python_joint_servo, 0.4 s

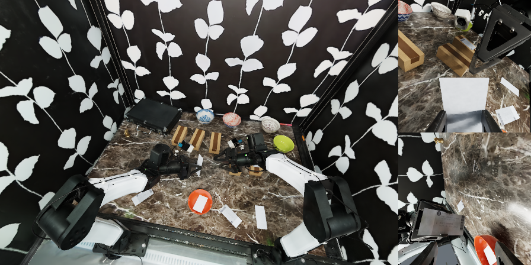R joints 18 97 60 -21 -57 38, 319 -62 143, 5 88 -46, -5 -46 -89, 61. L joints -27 84 35 23 38 -8, 295 36 143, 34 -87 -35, -78 -47 41, 40. Camera -61 19 797, 64 2 -77, 7 -100 3
right.servo_j([0.307, 1.689, 1.054, -0.366, -0.988, 0.668])
right.gripper.move(0.061)
left.servo_j([-0.471, 1.472, 0.619, 0.393, 0.670, -0.139])
left.gripper.move(0.040)

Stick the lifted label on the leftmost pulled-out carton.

right.servo_j([0.280, 1.712, 0.846, 0.346, -1.272, 1.075])
right.gripper.move(0.060)
left.servo_j([-0.424, 1.632, 0.645, 0.766, 0.945, 0.000])
left.gripper.move(0.028)
